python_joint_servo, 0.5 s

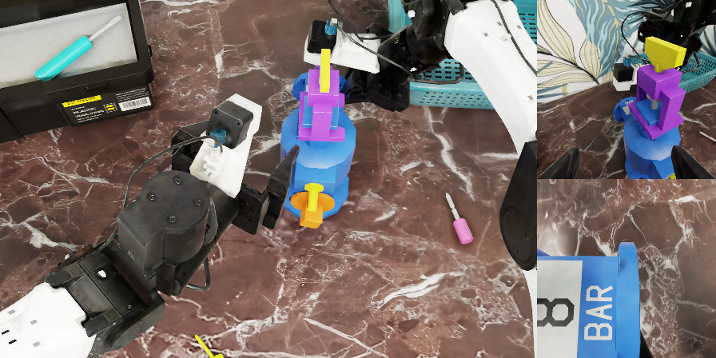R joints 13 135 122 -65 -32 -67, 469 -97 97, 4 56 -83, 99 -10 -3, 9. L joints -48 80 45 20 -18 -2, 331 17 234, 84 -48 -25, -50 -87 -3, 79. Camera 7 -2 857, 41 1 -91, 0 -100 -1
right.servo_j([0.234, 2.359, 2.128, -1.127, -0.551, -1.164])
right.gripper.move(0.009)
left.servo_j([-0.840, 1.388, 0.779, 0.355, -0.319, -0.040])
left.gripper.move(0.079)

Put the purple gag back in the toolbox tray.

right.gripper.move(0.000)
left.servo_j([-0.412, 1.658, 0.948, 0.418, 0.890, 0.259])
left.gripper.move(0.080)
